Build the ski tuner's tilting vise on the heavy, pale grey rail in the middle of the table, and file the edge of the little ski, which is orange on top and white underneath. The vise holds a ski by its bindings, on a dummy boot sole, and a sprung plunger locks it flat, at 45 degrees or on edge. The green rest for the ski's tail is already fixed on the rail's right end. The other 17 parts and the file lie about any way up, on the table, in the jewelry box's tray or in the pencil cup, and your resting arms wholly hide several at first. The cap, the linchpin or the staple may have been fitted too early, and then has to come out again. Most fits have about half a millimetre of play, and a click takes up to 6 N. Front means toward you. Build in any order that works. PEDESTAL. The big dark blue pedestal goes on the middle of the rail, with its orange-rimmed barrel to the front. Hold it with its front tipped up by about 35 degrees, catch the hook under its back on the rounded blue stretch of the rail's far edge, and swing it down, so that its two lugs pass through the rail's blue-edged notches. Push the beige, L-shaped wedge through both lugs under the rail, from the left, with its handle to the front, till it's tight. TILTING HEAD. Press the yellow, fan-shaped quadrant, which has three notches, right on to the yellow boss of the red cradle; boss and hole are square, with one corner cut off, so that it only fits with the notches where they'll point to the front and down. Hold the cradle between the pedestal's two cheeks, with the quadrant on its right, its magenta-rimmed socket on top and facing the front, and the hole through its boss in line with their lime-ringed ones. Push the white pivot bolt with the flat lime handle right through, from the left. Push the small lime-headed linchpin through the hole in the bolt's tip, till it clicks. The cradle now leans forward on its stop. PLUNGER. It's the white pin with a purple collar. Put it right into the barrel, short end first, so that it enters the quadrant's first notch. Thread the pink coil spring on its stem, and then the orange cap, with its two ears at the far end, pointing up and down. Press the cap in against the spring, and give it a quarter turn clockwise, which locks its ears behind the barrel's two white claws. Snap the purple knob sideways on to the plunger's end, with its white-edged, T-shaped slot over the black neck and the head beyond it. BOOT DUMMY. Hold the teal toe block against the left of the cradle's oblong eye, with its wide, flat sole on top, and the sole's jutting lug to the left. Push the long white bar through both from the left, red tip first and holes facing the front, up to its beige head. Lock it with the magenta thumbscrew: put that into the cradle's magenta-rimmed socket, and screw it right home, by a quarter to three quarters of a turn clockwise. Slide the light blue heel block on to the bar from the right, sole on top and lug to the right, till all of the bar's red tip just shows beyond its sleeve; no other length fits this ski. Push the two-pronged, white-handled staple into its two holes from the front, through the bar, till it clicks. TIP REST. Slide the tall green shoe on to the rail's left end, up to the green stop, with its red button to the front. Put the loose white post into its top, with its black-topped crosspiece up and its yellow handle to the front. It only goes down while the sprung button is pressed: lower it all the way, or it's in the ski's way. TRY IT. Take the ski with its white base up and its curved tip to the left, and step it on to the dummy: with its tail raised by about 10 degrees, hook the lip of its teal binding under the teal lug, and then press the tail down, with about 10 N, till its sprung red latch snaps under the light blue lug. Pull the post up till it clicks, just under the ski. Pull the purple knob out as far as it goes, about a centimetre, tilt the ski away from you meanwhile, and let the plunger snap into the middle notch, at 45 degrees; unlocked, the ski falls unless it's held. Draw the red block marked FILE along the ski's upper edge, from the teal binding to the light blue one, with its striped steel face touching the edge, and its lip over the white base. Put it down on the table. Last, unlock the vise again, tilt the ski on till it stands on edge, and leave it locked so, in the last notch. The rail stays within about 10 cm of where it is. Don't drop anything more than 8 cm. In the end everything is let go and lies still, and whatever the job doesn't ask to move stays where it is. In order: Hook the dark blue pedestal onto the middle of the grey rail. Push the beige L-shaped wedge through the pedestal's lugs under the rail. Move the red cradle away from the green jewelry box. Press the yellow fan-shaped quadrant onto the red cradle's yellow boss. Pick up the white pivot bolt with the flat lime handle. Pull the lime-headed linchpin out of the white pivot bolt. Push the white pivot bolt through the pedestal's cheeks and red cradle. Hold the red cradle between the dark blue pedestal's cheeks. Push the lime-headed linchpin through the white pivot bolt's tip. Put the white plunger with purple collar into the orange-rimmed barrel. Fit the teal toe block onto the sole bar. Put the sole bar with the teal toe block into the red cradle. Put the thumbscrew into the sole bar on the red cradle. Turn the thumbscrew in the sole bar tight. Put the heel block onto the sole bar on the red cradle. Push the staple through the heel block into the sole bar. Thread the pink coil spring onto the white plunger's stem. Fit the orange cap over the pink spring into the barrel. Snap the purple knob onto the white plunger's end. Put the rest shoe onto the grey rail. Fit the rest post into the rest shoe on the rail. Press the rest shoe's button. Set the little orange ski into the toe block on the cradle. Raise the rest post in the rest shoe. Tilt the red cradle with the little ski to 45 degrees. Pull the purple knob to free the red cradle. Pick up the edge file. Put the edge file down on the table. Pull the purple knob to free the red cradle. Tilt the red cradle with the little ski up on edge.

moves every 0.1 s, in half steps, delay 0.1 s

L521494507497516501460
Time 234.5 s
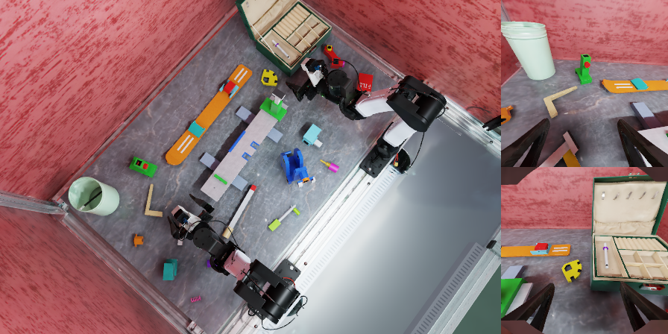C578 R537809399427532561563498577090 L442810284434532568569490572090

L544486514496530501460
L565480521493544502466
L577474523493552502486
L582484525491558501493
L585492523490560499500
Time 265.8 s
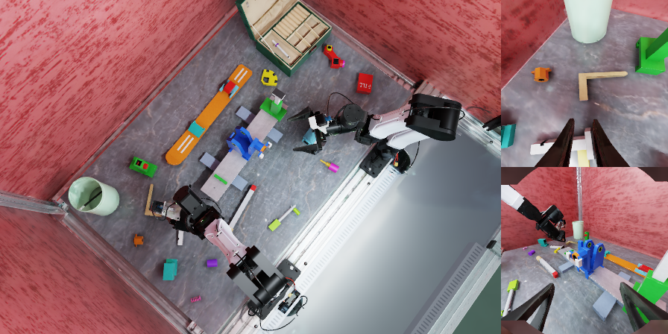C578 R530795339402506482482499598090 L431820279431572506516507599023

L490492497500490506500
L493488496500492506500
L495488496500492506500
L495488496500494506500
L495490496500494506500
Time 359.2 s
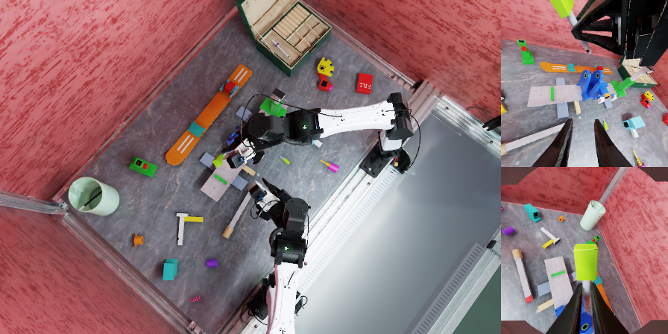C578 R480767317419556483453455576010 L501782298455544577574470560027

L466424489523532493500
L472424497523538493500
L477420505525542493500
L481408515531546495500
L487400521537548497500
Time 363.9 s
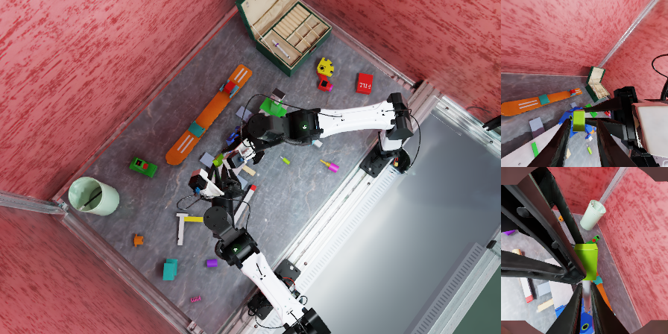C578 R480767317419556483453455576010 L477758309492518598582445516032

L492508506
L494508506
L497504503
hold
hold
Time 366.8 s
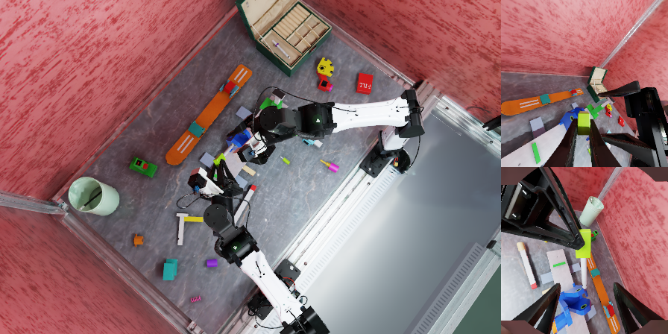C578 R490761322419557487455453576072 L477759310491519598581445519013

R571500554523506482500
R578508563526508479500
R564502548520506483500
R569498547522504484500
R573500549523504482500
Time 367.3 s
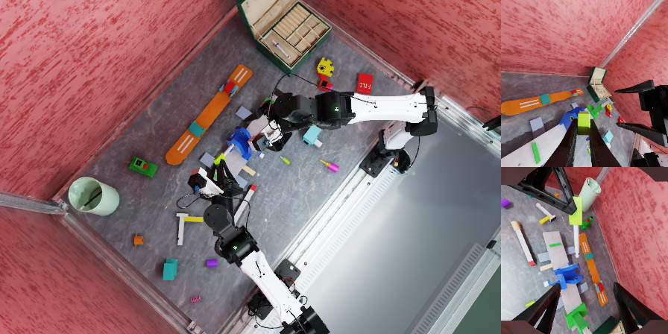C578 R501761332424565497454449572072 L477759310491519598581445519013

R582500560526506479500
R567498547520504483500
R569502546521502481500
R573508547521502480500
R583508556524502476500
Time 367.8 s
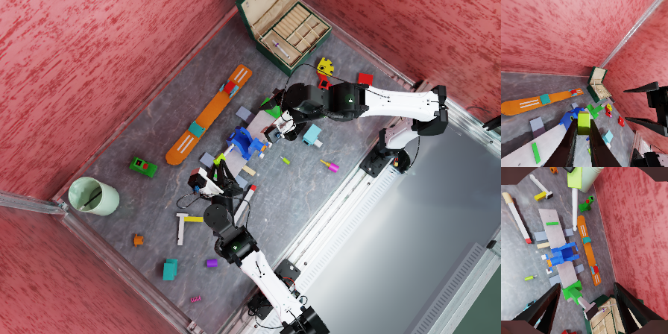C578 R512761342431572508450445567072 L477759310491519598581445519013

R568506543519502481500
R570510544519500479500
R574518545521500475500
R583522554524502472500
R569516541518500478500
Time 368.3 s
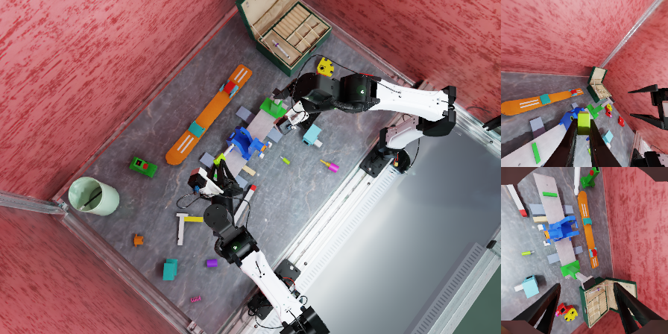C578 R523762352440578518446444563072 L477759310491519598581445519013

R569520541518498476500
R570526544519498473500
R580534553521498469500
R581540554522498465500
R581544554522496465500
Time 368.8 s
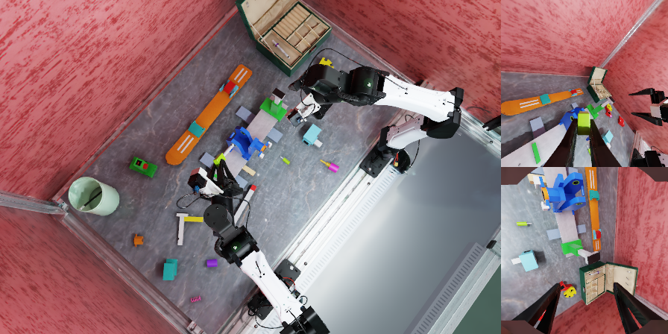C578 R535767362453584528439446558072 L477759310491519598581445519013

R574546549520496464500
R571552548520494464500
R567554547519494462500
R564556544518494464500
R557558544516492463500
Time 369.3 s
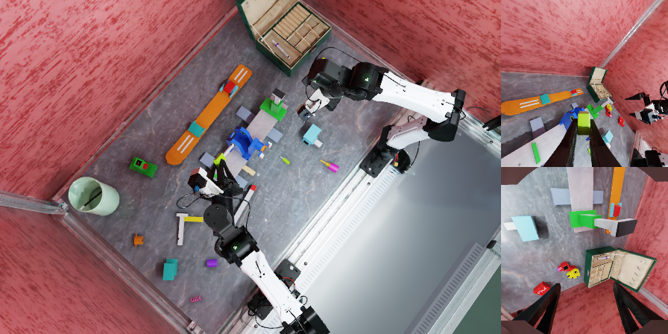C578 R547778372471589536428455553072 L477759310491519598581445519013

R551562544515492465500
R547562544514492464500
R541568543514492464500
R535574541512492462500
R534578538510492461500
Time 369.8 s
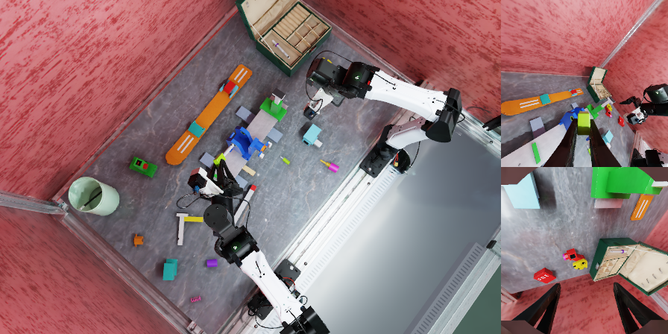C578 R556792379489590542419468548072 L477759310491519598581445519013

R532578538508492461500
R531576535508492463500
R529570533505490466500
R524554524505492472500
R523542520504492476500
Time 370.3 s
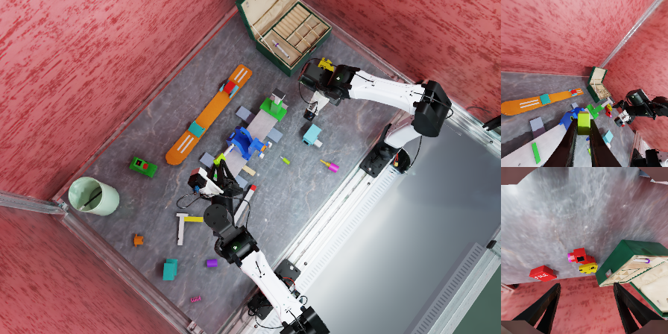C578 R560807386506590544412483545072 L477759310491519598581445519014

R520536515503492478500
R522536511501494477500
R522532509501496477500
R523528505500496479500
R524524504500496481500
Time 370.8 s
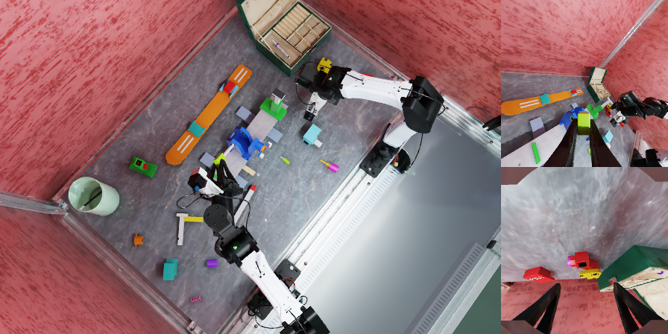C578 R560813388511588545410489543072 L477759310491519598581445519014

R524522504500496481500
R524522504500496481500
R524522504500496481500
R525518502499496483500
R523512499499498485500
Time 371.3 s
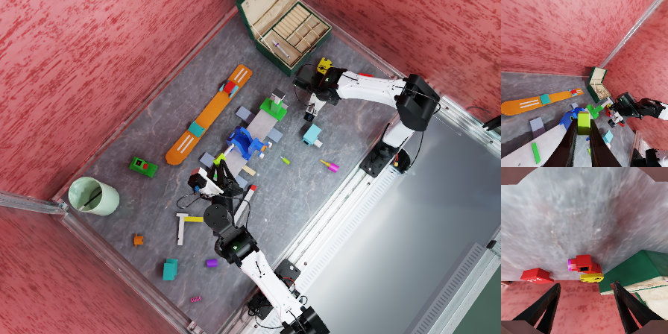C578 R561817389515587546409493542072 L477759310491519598581445519014

R520508498498498487500
R520506498498498487500
R520506496498498487500
R520506496498498487500
R518504495497498489500
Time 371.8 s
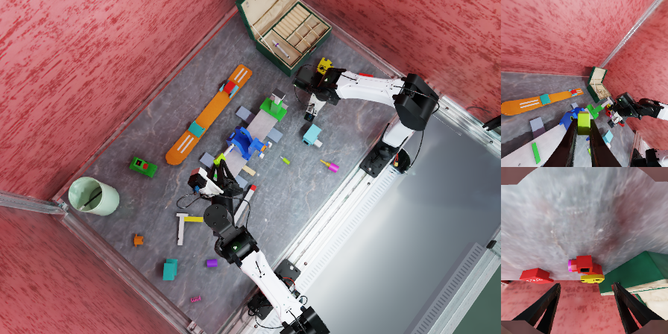C578 R562817389516587547409494541072 L477759310491519598581445519014

R516504495497498491500
R512502495498500493500
R509502497
R504502499
hold
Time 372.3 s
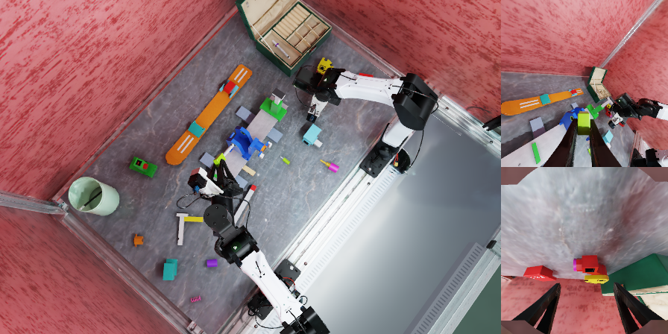C578 R564817389519587546409499541072 L477759310491519598581445519014

hold
hold
R503518509
R509532518
R509540524
R499532523
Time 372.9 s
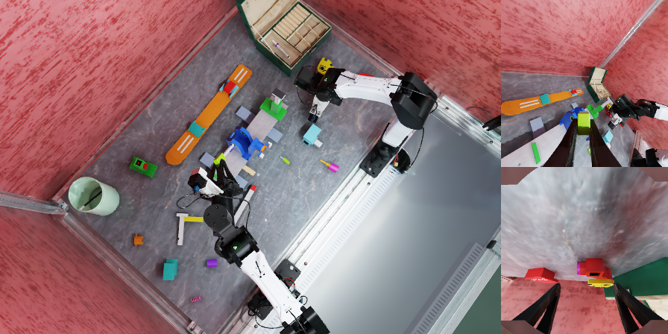C578 R568822390523587544410502543072 L477759310491519598581445519014

R489524522504496508500
R485518520504494508500
R486516517504496508500
R485510514502496507500
R486510512502498507500
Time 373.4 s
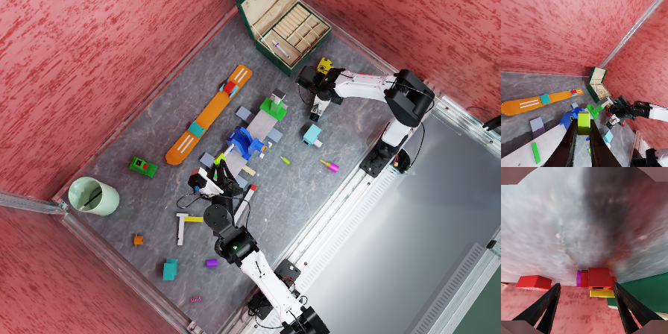C578 R568826393522587545409501542072 L477759310491519598581445519014

R487512513503498505500
R490516511
R493516510
R491510510503498505500
R489504509502498507500
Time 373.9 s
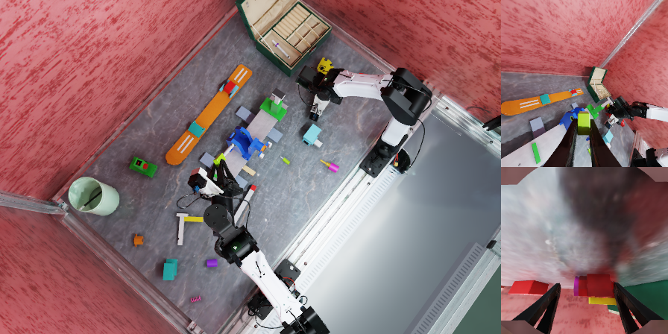C578 R568829394522587545409501541072 L477759310491519598581445519014

R487500506502498507500
R490498505
R491498503
R491498503
R491498503
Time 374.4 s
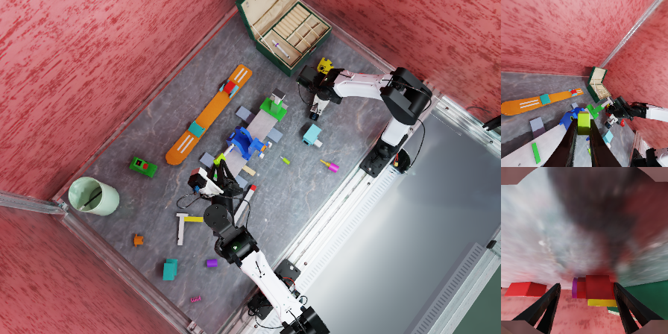C578 R568829395521586546409500541072 L477759310491519598581445519014

R491498501
R494498500
R496498499
hold
hold
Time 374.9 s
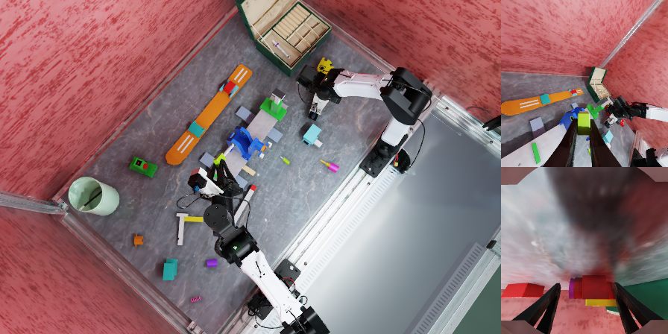C578 R567829395519587546409499541072 L477759310491519598581445519014

hold
hold
R500498500500500500460
R500498500500500500460
R500498500500500500460
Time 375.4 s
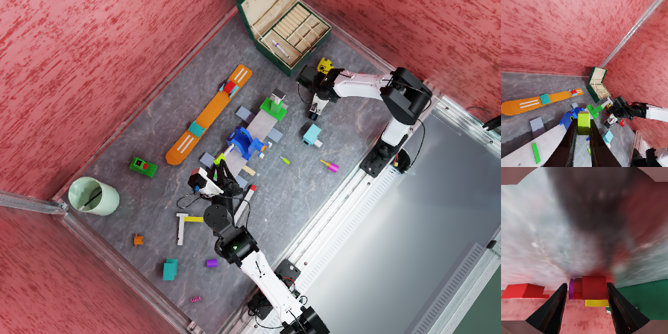C578 R567829395519587546409499541047 L477759310491519598581445519014

R500498500500500500460
R500498500500500500460
R500498500500500500460
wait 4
R496468499 L506520481500508513490
R492438498502498501490 L514538464502514526490
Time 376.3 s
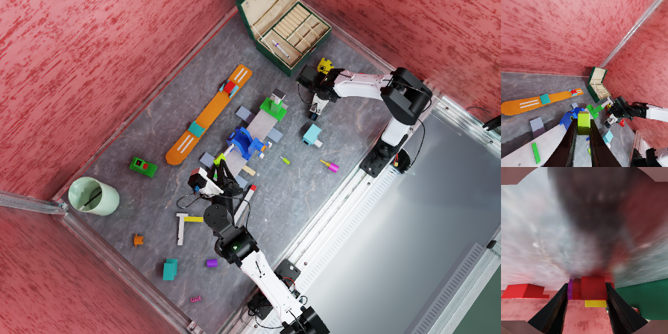C578 R567829394519587545409499541047 L477760309491519598582445518014

R489438501 L515536465503514524490
R475430498501498511490 L521528469505518529490
R469434492498496514490 L526520471509522532490
R464436488495496515490 L525524468506522533490
R452428485497494522490 L527526469506524533490
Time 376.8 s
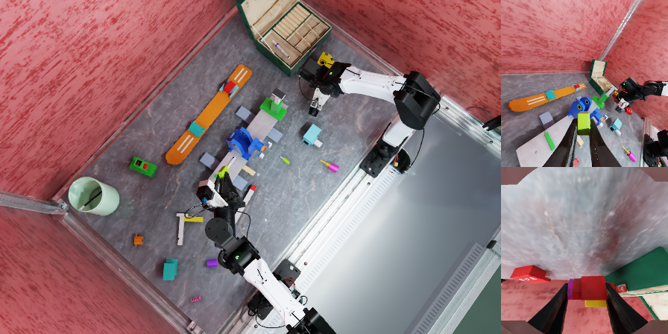C578 R564815395513588546409493540047 L480770301496518598590458511014

R446426478496494526490 L526524471506524533490
R443424473493494529490 L527528469506524533490
R454442479495496523490 L524520476505520525490
R457440478494496525490 L524518476505520525490
R457438471491496527490 L525522474506520527490
